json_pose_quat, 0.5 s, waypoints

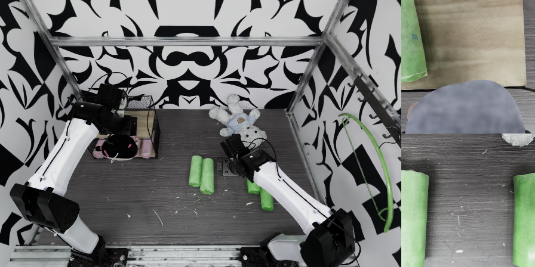R 289 -186 163, 49 0 -87, 0 -100 1, 86. L 396 230 263, 51 1 -86, -2 -100 -2, 74. Camera -127 -44 899, 62 -2 -79, -1 -100 2
{"right": {"position": [0.289, -0.186, 0.163], "rotation": [0.003, 0.968, 0.002, 0.251], "gripper": 0.086}, "left": {"position": [0.396, 0.230, 0.263], "rotation": [0.007, -0.964, 0.012, -0.264], "gripper": 0.074}}

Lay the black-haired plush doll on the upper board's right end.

{"right": {"gripper": 0.087}, "left": {"position": [0.487, 0.225, 0.260], "rotation": [-0.008, -0.955, 0.024, -0.295], "gripper": 0.033}}
